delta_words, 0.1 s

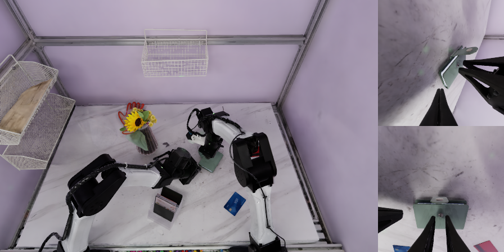R 85 841 515, -6 100 2, 52 1 85, 16. L 38 850 451, 61 67 43, 52 -75 42, 0. Camera 882, 0 78 63, 100 0 0

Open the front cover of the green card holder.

R right 1 down 2 near 1 close 1 L down 1 near 1 tipaway 0 open 1
